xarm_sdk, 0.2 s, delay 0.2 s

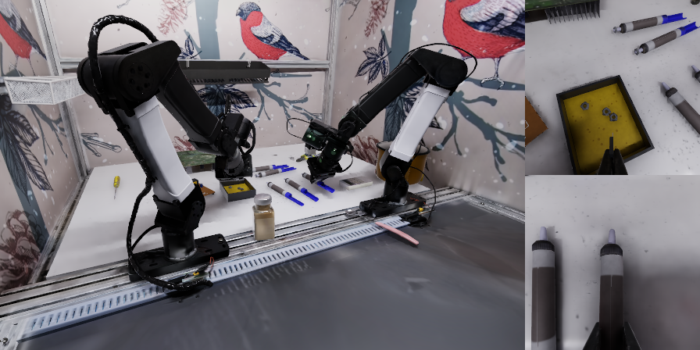R 213 -173 32, 56 -1 -83, -2 -100 0, 18. L 235 96 80, 68 -35 -64, -39 -92 8, 3. Camera -511 336 390, 85 -37 -37, -40 -92 0
right.set_servo_cartesian([213.0, -173.2, 32.1, -179.7, -34.1, -1.3])
right.set_gripper_position(163)
left.set_servo_cartesian([234.6, 96.0, 80.2, 172.8, -49.6, -17.5])
left.set_gripper_position(25)

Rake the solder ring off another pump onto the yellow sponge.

right.set_servo_cartesian([221.1, -174.0, 24.7, -179.9, -37.4, -2.9])
right.set_gripper_position(0)
left.set_servo_cartesian([236.3, 94.0, 82.9, 172.1, -49.9, -17.0])
left.set_gripper_position(0)
